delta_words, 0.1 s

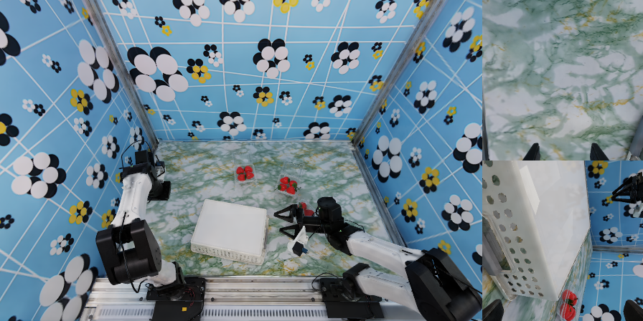R 142 758 318, -91 36 21, -30 -92 25, 93. L -321 733 417, -8 97 24, 100 7 4, 40. Camera 885, -1 77 63, 100 1 0

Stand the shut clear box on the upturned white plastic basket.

R right 13 down 16 away 28 tipnear 18 cw 14 tipright 4 open 1 L right 0 open 1
